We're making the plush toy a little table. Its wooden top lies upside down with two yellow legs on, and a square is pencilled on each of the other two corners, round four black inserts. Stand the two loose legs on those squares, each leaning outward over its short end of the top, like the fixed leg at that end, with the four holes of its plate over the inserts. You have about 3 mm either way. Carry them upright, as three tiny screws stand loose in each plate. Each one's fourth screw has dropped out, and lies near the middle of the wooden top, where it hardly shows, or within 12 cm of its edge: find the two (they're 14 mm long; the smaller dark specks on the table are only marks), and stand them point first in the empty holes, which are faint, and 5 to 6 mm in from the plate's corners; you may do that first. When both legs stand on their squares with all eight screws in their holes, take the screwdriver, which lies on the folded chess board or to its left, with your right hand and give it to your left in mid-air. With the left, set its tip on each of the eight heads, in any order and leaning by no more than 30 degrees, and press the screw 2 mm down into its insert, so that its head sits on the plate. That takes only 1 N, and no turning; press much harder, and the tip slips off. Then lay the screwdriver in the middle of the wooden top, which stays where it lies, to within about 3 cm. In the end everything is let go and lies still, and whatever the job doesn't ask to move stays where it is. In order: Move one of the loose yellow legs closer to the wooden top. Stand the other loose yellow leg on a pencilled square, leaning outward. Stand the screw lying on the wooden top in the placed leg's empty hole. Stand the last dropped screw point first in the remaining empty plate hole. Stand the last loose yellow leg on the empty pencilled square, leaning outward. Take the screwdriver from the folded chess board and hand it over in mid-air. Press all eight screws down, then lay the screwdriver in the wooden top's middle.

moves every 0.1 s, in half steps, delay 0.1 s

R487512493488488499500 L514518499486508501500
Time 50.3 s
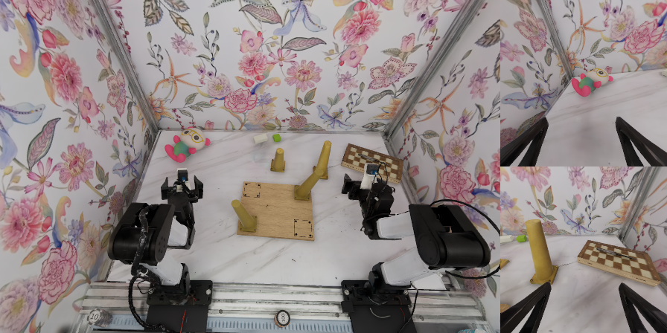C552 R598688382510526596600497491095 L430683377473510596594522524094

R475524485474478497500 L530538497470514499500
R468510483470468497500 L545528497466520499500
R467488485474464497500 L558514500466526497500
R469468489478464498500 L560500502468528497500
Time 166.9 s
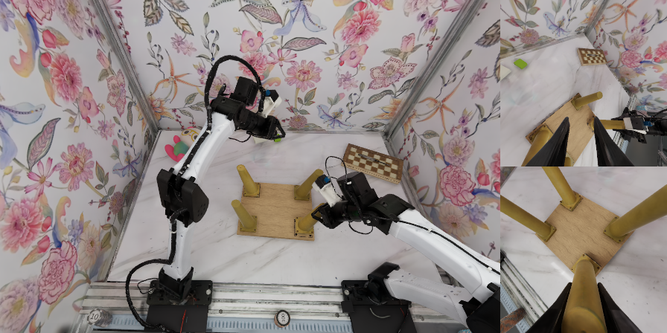C552 R549681341454581535580521557035 L519641391573563524562453437035

R500514504
R500516502500500502490
R500512500
R500504502
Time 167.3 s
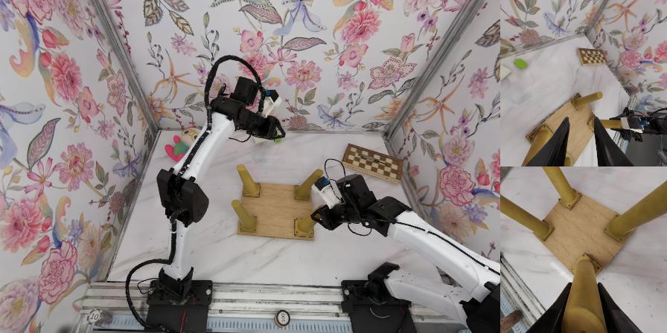C552 R549684341454581535580521557035 L519641391573563524562453437035

R498500502502500502504
hold
R500500500500500502490
hold
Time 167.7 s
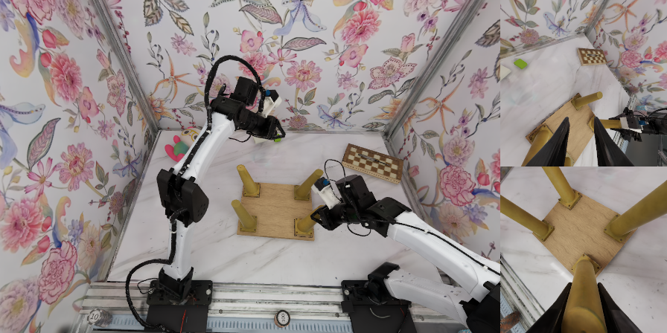C552 R549684341453581535580521557035 L519641391573563524562453437035

hold
R498500500500500502504
hold
R498504500498500500490
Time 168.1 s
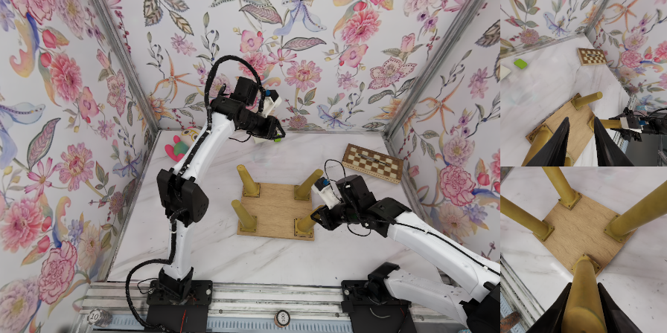C552 R549684341453581536580521557035 L519641391573563524562453437035

R498506500496500500490
R498508500
R498510500494500497504
R498510500494500497500
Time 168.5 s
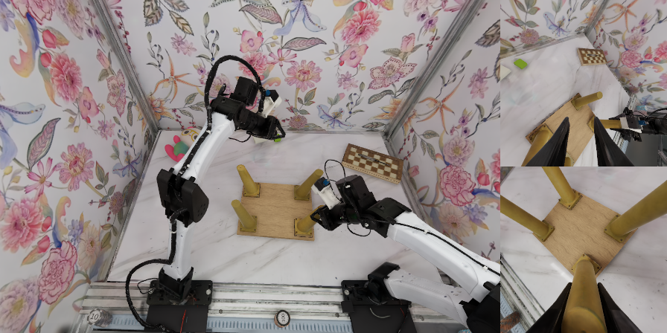C552 R549684341453581535580521557035 L519641391573563524562453437035

R498510500494500497490
R498506500
R498506500
R498504502498498500504
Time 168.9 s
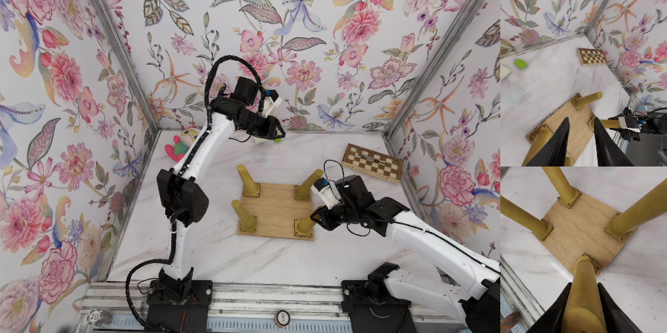C552 R549685341454582534580522556035 L519641391573563524562453437035

R500500500500500500500
R500500500500500500490
R502498498
hold
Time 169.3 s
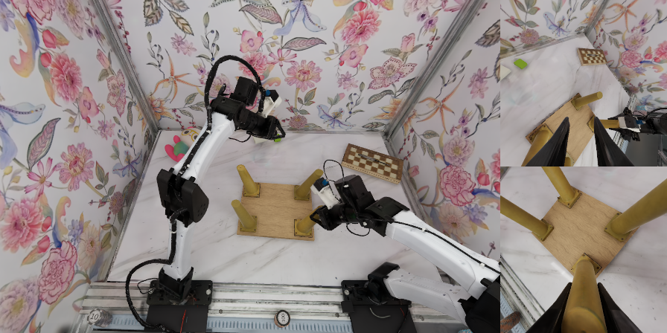C552 R549685341453582534580522556035 L519641391573563524562453437035

R502498498500500500522
R500498498500500500522
R502498498500500500515
hold
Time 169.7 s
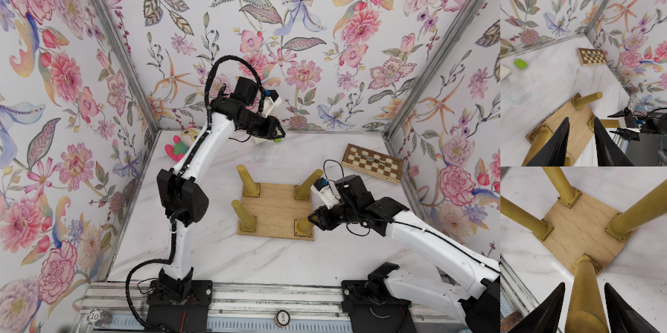C552 R549685341453582534580522556055 L519641391573563524562453437035

hold
hold
hold
hold
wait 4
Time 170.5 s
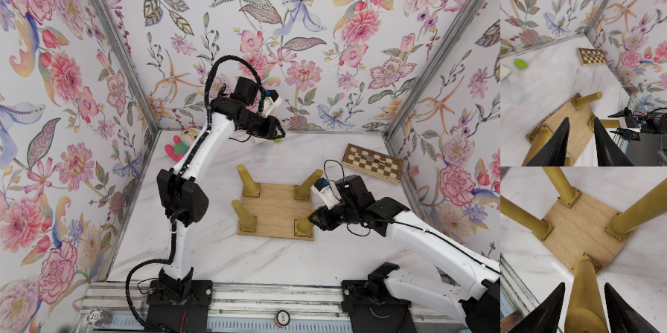C552 R549685341453582534580522556055 L519641391573563524562453437035

hold
R514486483494498497521
R528474465489496493521
R534452461490494495512
R532438465494494497500
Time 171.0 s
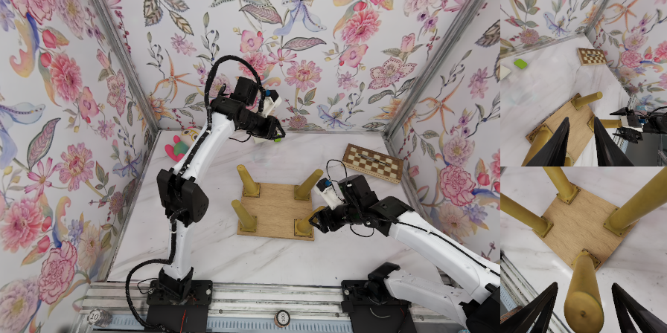C552 R552681338454583532580523555076 L519641391573563524562453437035

R526438466496490500500
R522440466496486500500
R520446478498478502500
R521450490499472506500
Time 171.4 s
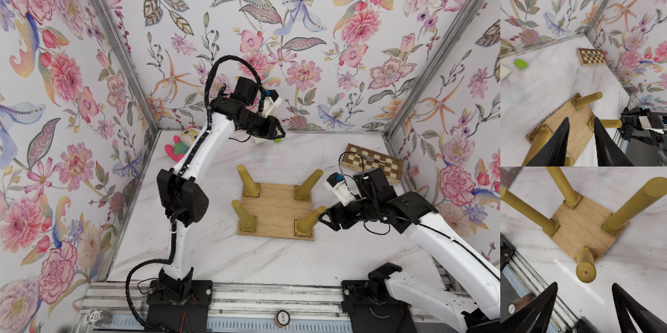C552 R556670336452582532578523557076 L519641391573563524562453437035

R533462513502472504500
R539472530502472500500
R537478536502474498500
R538488542503476494500
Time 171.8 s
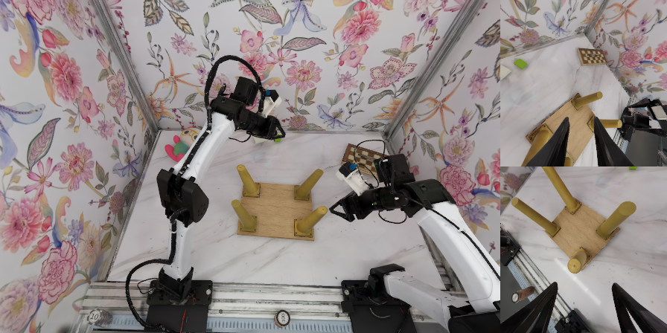C552 R565664342450581531575523561076 L519641391573563524562453437035

R539498546503478490500
R545506553503482488500
R532508541501486490500
R534512544501486490500
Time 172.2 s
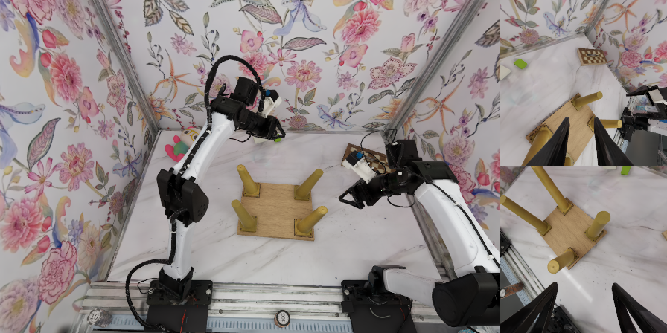C552 R572664351453583530573519565076 L519641391573563524562453437035

R539516548501486488500
R550520561499488486500
R552528564499486486460
R554530566499484486460
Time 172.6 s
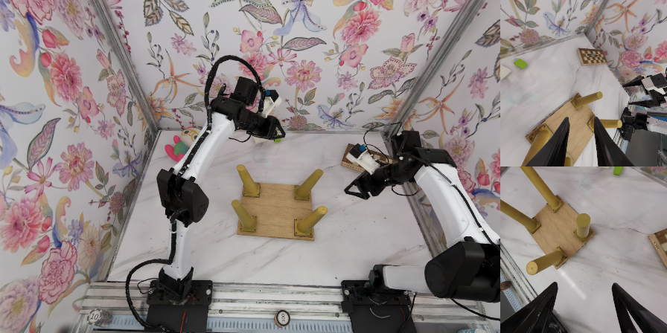C552 R579666360455585528572515568059 L519641391573563524562453437035

R552530562501484486471
R554532564501484486492
R554534564503484486495
R552534562501486486500
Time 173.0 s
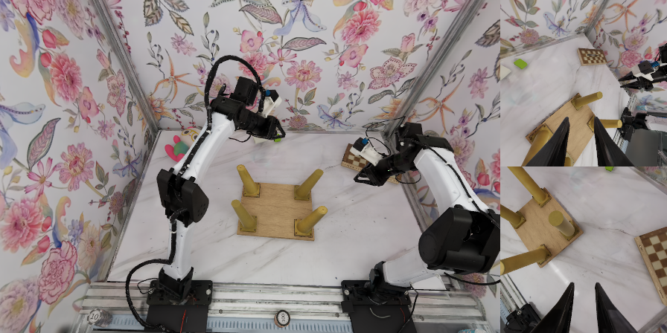C552 R587669369458587527569512571030 L519641391573563524562453437035

R554538562501486486500
R554540562501486488500
R552540560501486490500
R554544560501486490500
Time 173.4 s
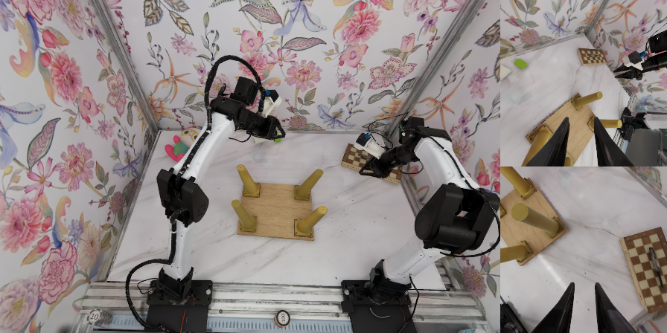C552 R596674381461588527566506575029 L519641391573563524562453437035

R552546560501486490500
R550544557501488490500
R550548557501488490500
R552550558501490492500
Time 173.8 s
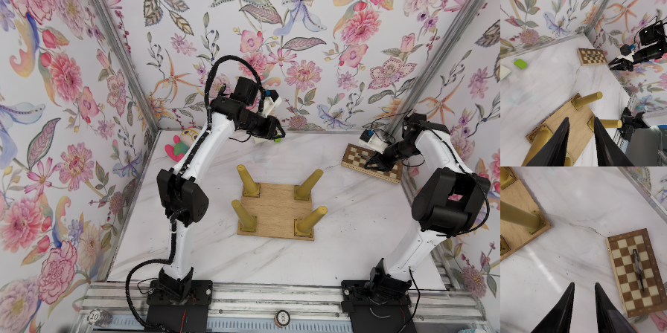C552 R603678390463589528563502578029 L519641391573563524562453437035

R551550555501490492500
R551554555499490492500
R551556555499490492500
R549556553499490492500
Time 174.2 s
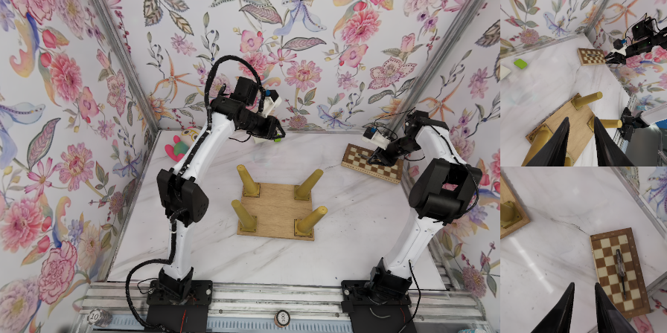C552 R612683400466589530561496579029 L519641391573563524562453437035

R547560549499492492500
R544558543497492492500
R538554538497494494500
R533550532497494494500
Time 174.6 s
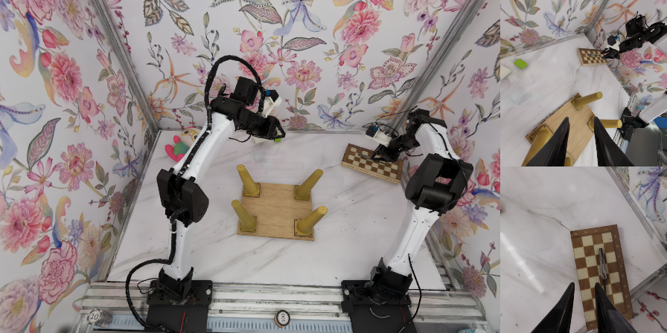C552 R620689409469589532558491581029 L519641391573563524562453437035

R519544512494496497500
R513542507492496497500
R511540507494496497500
R513542511494498497500
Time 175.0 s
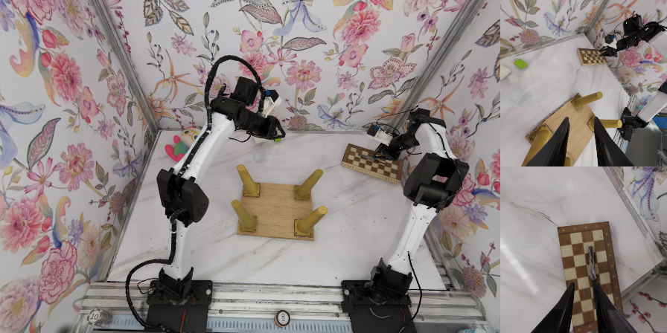C552 R624691414470589534557487581029 L519641391573563524562453437035

R513544507492498499500
R513542509492498499500
R513540507492498499500
R510542503492498499500
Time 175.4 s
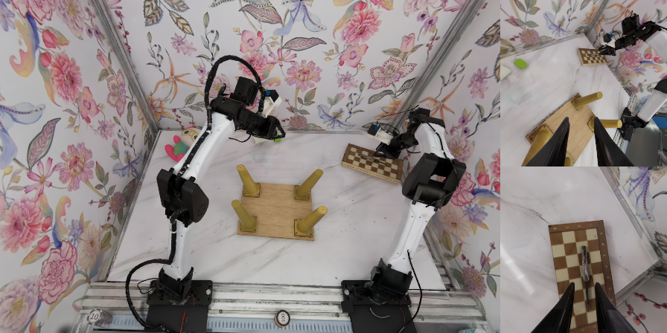C552 R626692416471589535556486581029 L519641391573563524562453437035

R508542501492498499500
R504540496490498499500
R504536496490498501500
R502534496490498501500
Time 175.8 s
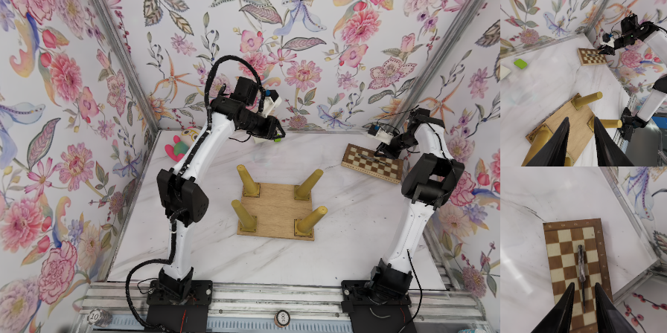C552 R627694417472589536556485582029 L519641391573563524562453437034

R501534494490500501500
R497536490490500501500
R497538488490500503500
R495536489490500503500
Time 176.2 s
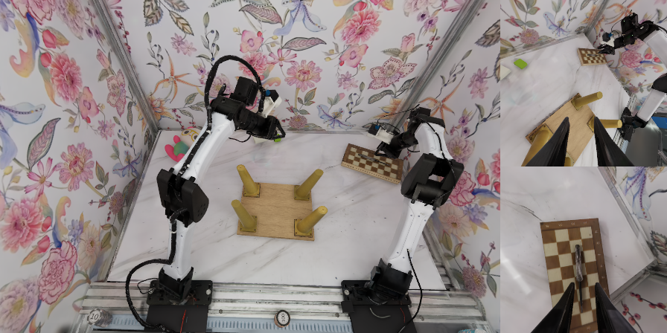C552 R627694418472589536556485581029 L519641391573563524562453437034

R495532489490500503500
R497524492492500501500
R497510494
R496498498
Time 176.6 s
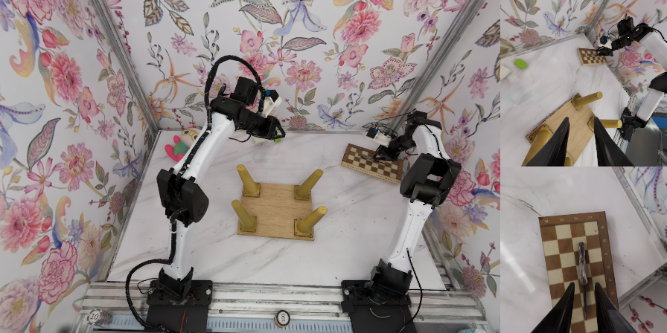C552 R627698417472590532556489582029 L519641391573563524562453437034

R498494500
R498492500
R498492500
R500492502
R500492502
R500492502
R500492502
R502492502
R502492502
R502492502
R500492502
R500492502
R500492502
R502492502
R502500502
R502508504500500502500
R502514504498500502500
R503518506
R503524508
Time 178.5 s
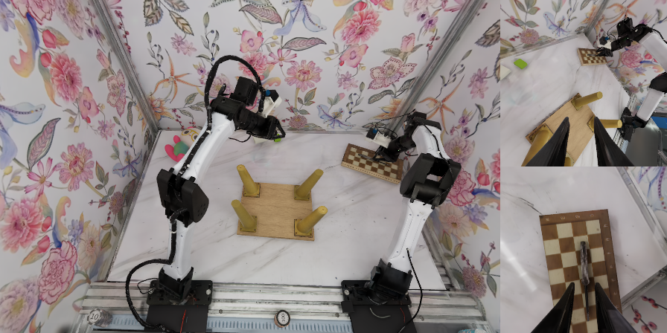C552 R627699416472591531556489582029 L519641391573563524562453437034

R503534508496500504500
R503542506493500505500
R502542504491500505500
R500538500491500505500
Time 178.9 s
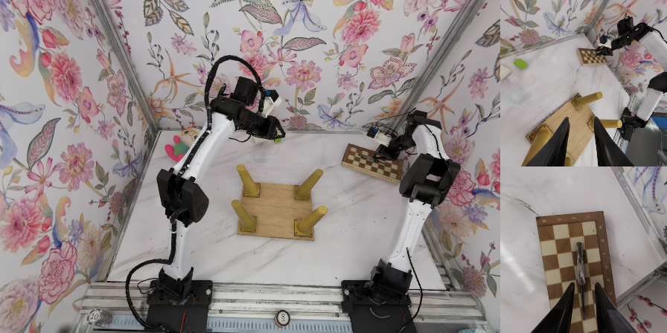C552 R628699418472590532556488582029 L519641391573563524562453437034

R498532498494500503500
R500530500496500504500
R500530500496500504500
R500528500496500504500
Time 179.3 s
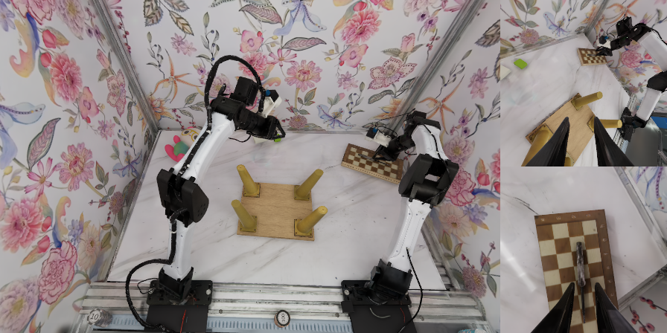C552 R628700418471591531556490582029 L519641391573563524562453437034

R500522500
R500508502
R502494504
R502490504
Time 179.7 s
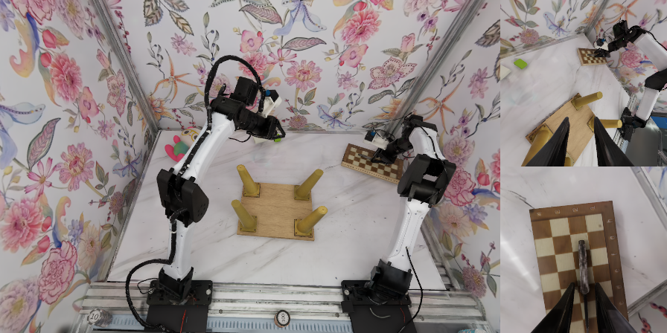C552 R627704417470591528556493582029 L519641391573563524562453437034

R502492504
R500494502
R498496502
R498496502
R498496502
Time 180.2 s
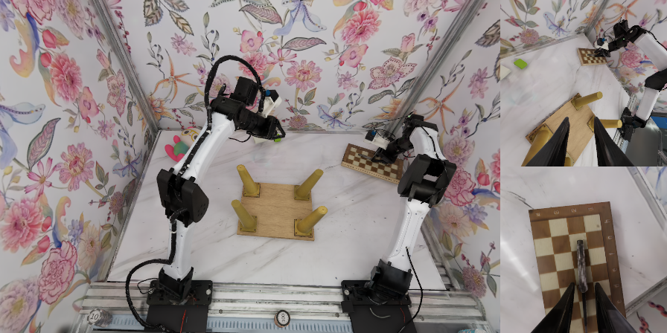C552 R628704418470591529556492582029 L519641391573563524562453437034

R498496500
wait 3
R498500498
R498504498498500500500
R498508498
R498512496496500502500
R498516496
R497518494
R497522494494500501500
R497526494494500503500
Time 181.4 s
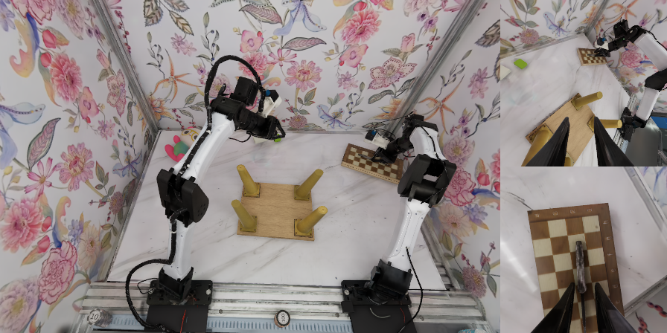C552 R628704418470591530556492582029 L519641391573563524562453437034

R497528494492500503500
R497530492492500503500
R497530492492500503500
R497528494492500503500
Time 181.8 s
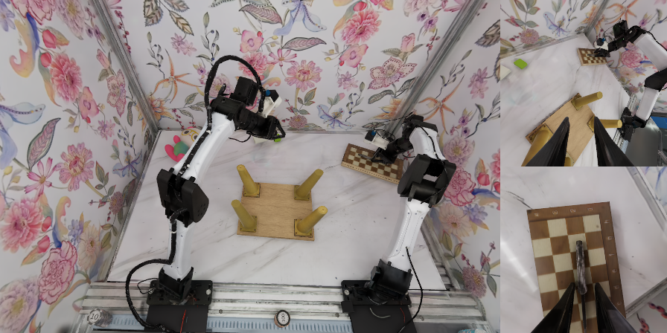C552 R628704418470591529556492582029 L519641391573563524562453437034

R497526494494500503500
R497526494494500503500
R497524494494500501500
R497524494494500501500
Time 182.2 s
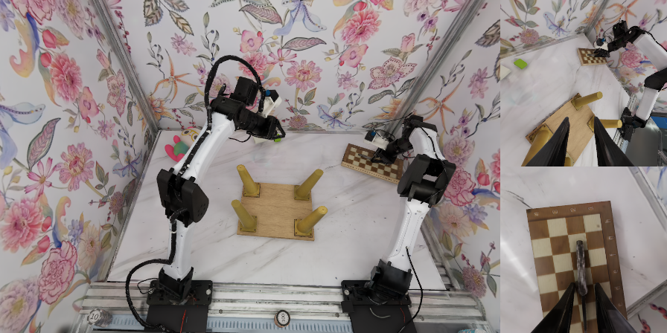C552 R628705418470591529556493582029 L519641391573563524562453437034

R497522494494500501500
R499520494494500501500
R499516494
R500500500500500500500
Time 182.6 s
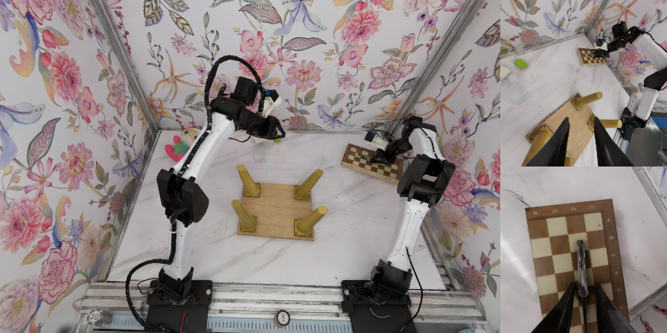C552 R628706418469591528556493582029 L519641391573563524562453437034

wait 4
R500498500
R500498500500500500472
R500498500500500500472
R502496502500500498489
R502496502500500498489
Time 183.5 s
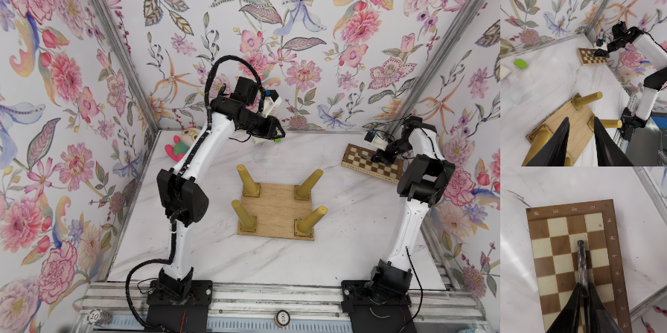C552 R627706418469591528556494582013 L519641391573563524562453437034

R502496500500500498489
R504496500
R504496500
R502496500
R502496500
R502496500
R504496500
R504496500
R502496500
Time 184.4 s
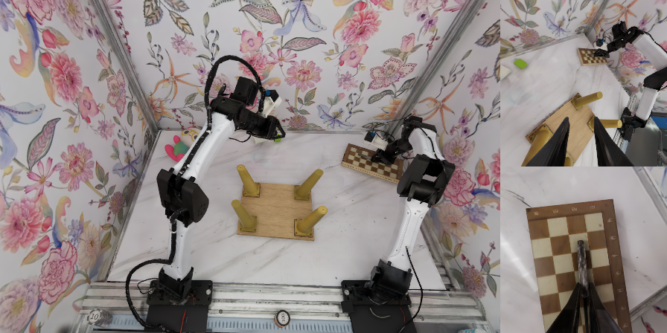C552 R628706418469591528556494582013 L519641391573563524562453437034

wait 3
R500474504506500499490
R499450506512500499490 L500498502
R476434502513496507490 L500500502502498500500
R450418499514492516490
R424406494516486524490
R405402490517484532490
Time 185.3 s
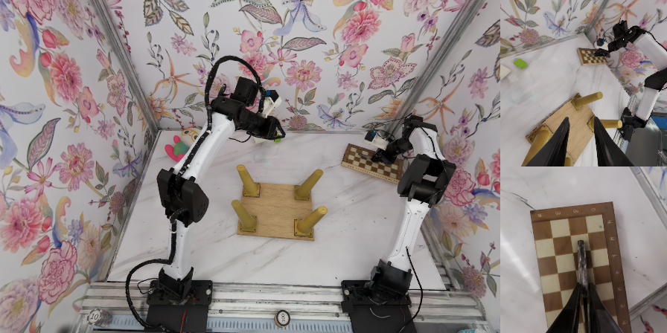C552 R626704417468590529556494583013 L519642391573564524562452437034

R389406487516480536490 L498496500504496500500
R407422488513484529490 L498496500
R409426489513484529490 L498492498
R407424486515484532490 L500482498506498499500
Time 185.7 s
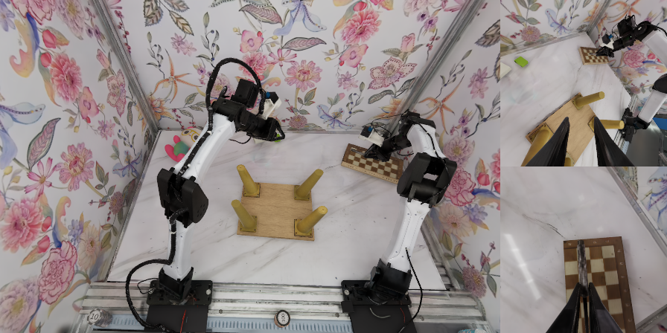C552 R615696416455585529551498586013 L519644391572564524563453438034

R397420483514484536490 L500484496504498496500
R415422489515486530490 L500490496
R412416491517486530490
R409418487515486532490 L500506502500498500500
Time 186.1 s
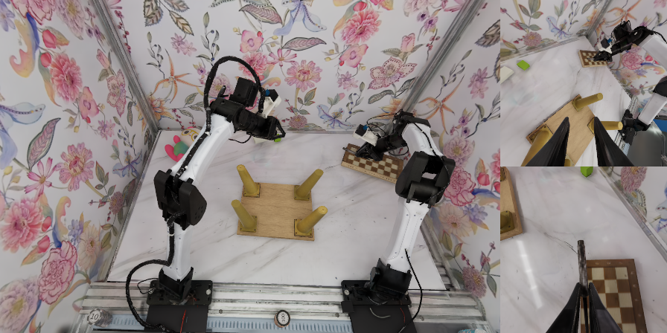C552 R604692414444579527545502589013 L519641391573563527563454437034

R400416480515484534490 L500508500
R415422485513488527490 L500508500
R413420485515488530490
R413420485515488532490 L500496498502498500500
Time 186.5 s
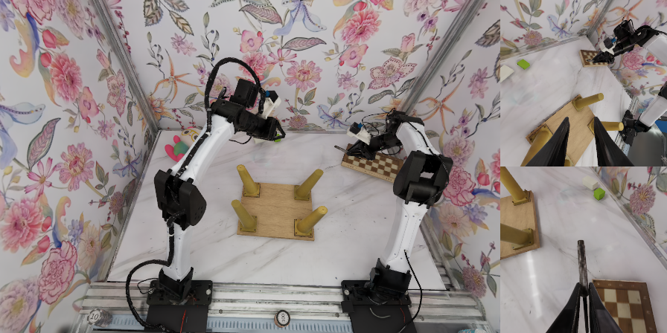C552 R593687412435572524539504592013 L519642391573563527563454438034

R404416480514486536490 L498498498
R419424486513490529490 L498498498
R417420483513488531490 L500496498
R413418481513488533490 L500500498500498500500
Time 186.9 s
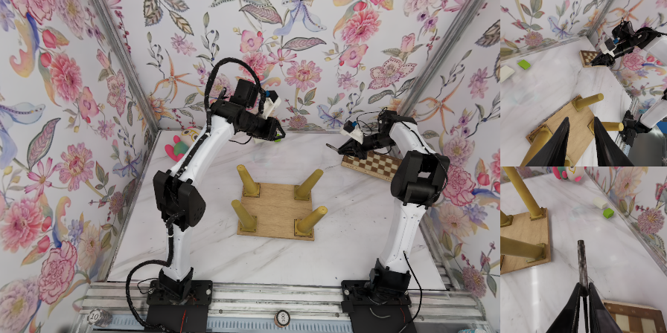C552 R581683410426564521532506594013 L519641391573563528564454438034

R404414476512486535490
R420422478511490531490
R418418477513488531490 L500500498502498500500
R418416477513488533490
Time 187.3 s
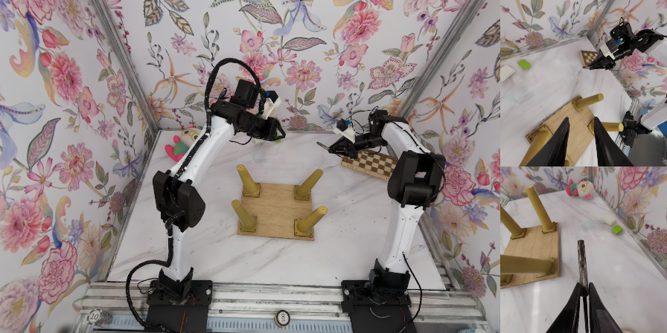C552 R571679408419556518527508596013 L519642390572563529564454439034

R410414475512486537490 L498500498500496500500
R424422476511488531490
R422418474511486531490
R422416472511484533490 L500502500
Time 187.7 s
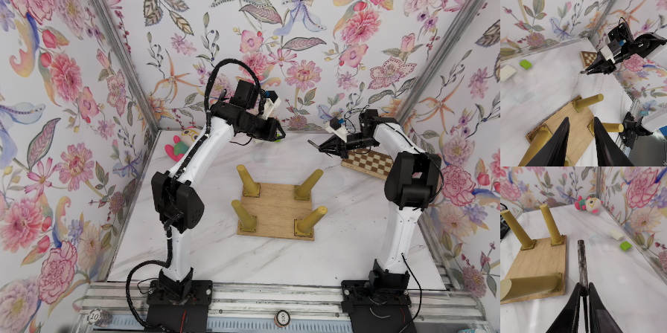C552 R559674406413547514520509598013 L519641390572563530565454439034

R411412467510482537490 L500504498
R425420468509484531490
R425418464507482531490 L500502496502498500500
R431418467507482531490
